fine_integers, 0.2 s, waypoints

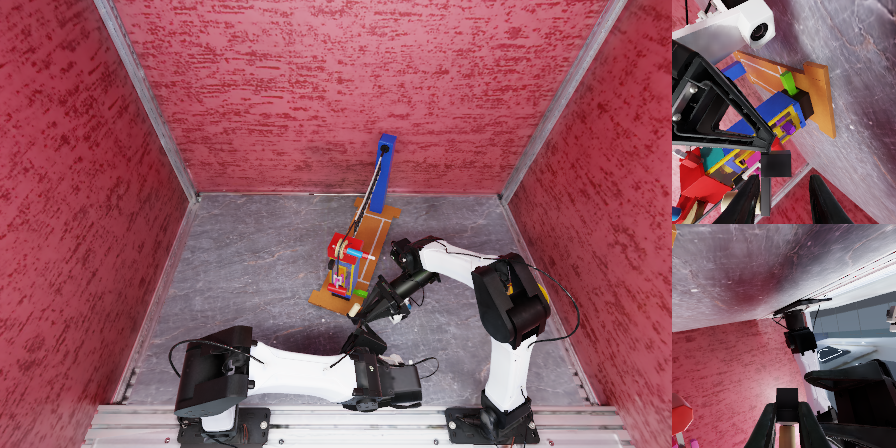R 219 -25 126, -49 80 -34, -87 -45 19, 14. L 173 0 138, 86 0 -50, -44 51 -74, 35. Camera -127 61 893, 64 -1 -77, 0 -100 1
21942,-2455,12638,-18483,13015,14515,1370,17279,-39,13805,-10742,18755,-6125,3491

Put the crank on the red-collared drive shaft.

21942,-2455,12638,-18483,13015,14515,0,16670,-300,14886,-10851,18556,-6328,3554
